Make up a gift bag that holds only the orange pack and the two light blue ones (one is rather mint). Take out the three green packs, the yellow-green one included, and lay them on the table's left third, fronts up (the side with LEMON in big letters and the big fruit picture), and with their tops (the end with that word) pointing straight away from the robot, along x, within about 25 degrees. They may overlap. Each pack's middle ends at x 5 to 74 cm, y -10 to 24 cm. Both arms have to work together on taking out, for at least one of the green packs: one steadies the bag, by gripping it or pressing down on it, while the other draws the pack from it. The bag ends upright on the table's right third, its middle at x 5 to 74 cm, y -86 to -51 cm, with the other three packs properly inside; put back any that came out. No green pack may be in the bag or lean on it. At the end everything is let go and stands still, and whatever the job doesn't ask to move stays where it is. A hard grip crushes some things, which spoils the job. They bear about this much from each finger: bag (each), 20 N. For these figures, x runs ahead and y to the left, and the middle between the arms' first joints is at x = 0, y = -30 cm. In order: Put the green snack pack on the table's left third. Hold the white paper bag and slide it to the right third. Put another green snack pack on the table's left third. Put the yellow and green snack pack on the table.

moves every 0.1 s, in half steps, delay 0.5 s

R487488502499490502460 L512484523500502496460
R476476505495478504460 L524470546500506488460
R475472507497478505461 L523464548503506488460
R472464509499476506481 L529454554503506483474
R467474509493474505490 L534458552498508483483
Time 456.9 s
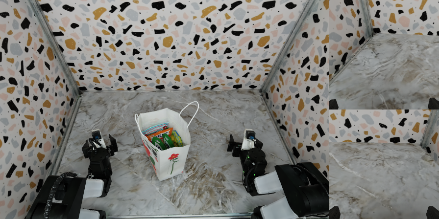C551 R594696365512519597599494489094 L429692361464519591593509535093

R469480505493474505500 L536460553498508483500
R469470505494474506500 L538452554498508480500
R470470504493474505500 L539454553496510479500
R468468503493472505500 L542450555494510478500
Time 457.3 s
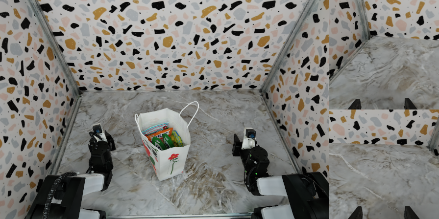C551 R591692366502519598600496498036 L431688367466520592594505534032

R468462503495472504500 L545446554492512477500
R468466500493472505500 L547448550491512476500
R469468498493472505500 L548454549488512477500
R476472498494478503500 L537474535488510481500
